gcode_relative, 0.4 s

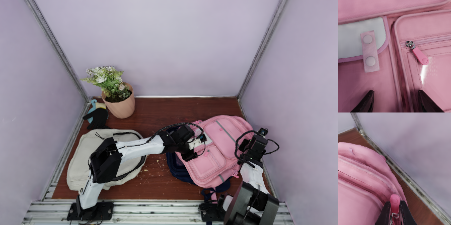R 292 -493 126, 67 -51 -54, -61 -79 -1, 10. L 264 -185 101, 19 -59 -79, -96 -28 -1, 56. Camera -120 -71 876, 64 2 -77, 1 -100 -1

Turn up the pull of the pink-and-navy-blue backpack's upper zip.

T1 G91 G1 X-3.7 Y-0.3 Z-3.9 A0.6 B1.3 C-0.4 S48.2
T2 G91 G1 X0.0 Y0.2 Z-0.3 A0.0 B0.0 C0.0 S56.3
